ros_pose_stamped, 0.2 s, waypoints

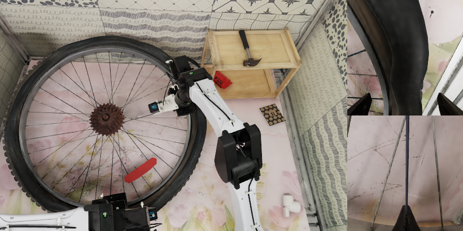R 462 -91 93, 18 17 -97, 91 34 23, 3. L 90 76 61, 24 0 -97, -95 -19 -23, 92. Camera 5 -56 881, 48 -3 -88, 2 -100 4
right_pose: {position: {x: 0.4624, y: -0.0906, z: 0.0934}, orientation: {x: 0.562, y: 0.817, z: 0.121, w: 0.027}}
right_gripper: {position: 0.0028}
left_pose: {position: {x: 0.0899, y: 0.0759, z: 0.0607}, orientation: {x: -0.765, y: 0.633, z: -0.092, w: 0.075}}
left_gripper: {position: 0.0923}

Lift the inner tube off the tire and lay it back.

right_pose: {position: {x: 0.4606, y: -0.0896, z: 0.0943}, orientation: {x: 0.561, y: 0.819, z: 0.120, w: 0.020}}
right_gripper: {position: 0.0000}
left_pose: {position: {x: 0.0899, y: 0.0759, z: 0.0607}, orientation: {x: -0.765, y: 0.633, z: -0.092, w: 0.074}}
left_gripper: {position: 0.0930}
